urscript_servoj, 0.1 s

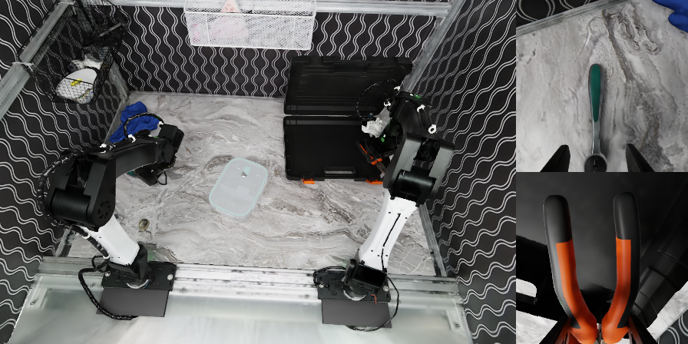R joints -16 123 105 -71 -2 -39, 406 -414 80, 2 2 -100, 39 -92 -1, 47. L joints -11 96 55 -40 -39 -76, 316 350 68, 23 60 -77, 93 -37 -1, 47. Camera -159 -36 855, 53 2 -85, 5 -100 1
servoj([-0.2734, 2.1428, 1.8322, -1.2325, -0.0299, -0.6781]) # right
rq_move(125) # right
servoj([-0.1986, 1.6694, 0.9547, -0.7030, -0.6817, -1.3192]) # left
rq_move(125) # left

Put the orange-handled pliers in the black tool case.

servoj([-0.2279, 2.2675, 2.0524, -1.3261, -0.0136, -0.4314]) # right
rq_move(247) # right
rq_move(127) # left
